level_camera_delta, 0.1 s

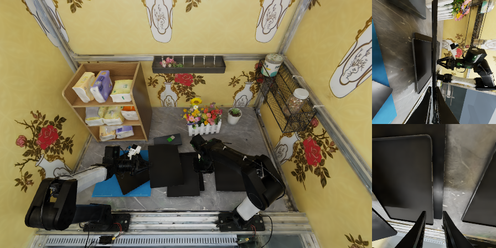R 67 820 358, -13 99 -1, 99 13 2, 30. L -193 769 371, 93 31 17, 31 -95 2, 7. Camera 882, -1 77 64, 100 1 0

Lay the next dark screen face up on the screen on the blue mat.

R489521503499502499499 L466502483495496503493
